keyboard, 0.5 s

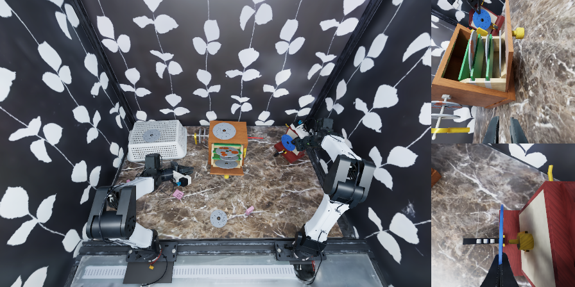R 426 709 605, -29 75 60, 88 -5 48, 3. L -112 730 440, 86 33 40, -4 81 -59, 13. Camera 856, 1 77 64, 100 -1 0

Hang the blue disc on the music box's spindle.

R> d1 f1 x3 L> x1
